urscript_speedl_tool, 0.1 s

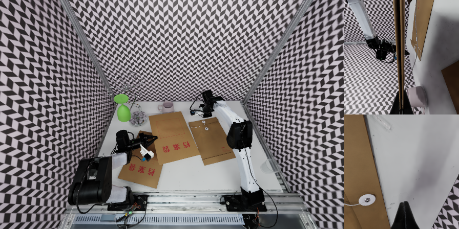R 229 744 601, -9 93 36, -20 -37 91, 0. L -105 656 348, 92 11 38, -10 99 -5, 2. Camera 798, -1 78 63, 100 1 0

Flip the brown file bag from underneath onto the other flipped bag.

speedl(in_tool([0.000, 0.000, 0.000, 0.00, 0.00, 0.00]), a=5) # right
rq_move(255) # right
speedl(in_tool([0.007, 0.007, 0.003, -0.02, 0.03, -0.04]), a=5) # left
rq_move(255) # left
